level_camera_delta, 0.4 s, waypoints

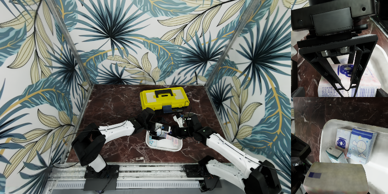R 164 752 306, -71 67 21, 70 72 7, 43. L 136 730 317, 85 52 -1, -22 33 -92, 88. Camera 880, 1 78 63, 100 -2 0

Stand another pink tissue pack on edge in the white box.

R494491504504498505489 L504506494499500499499
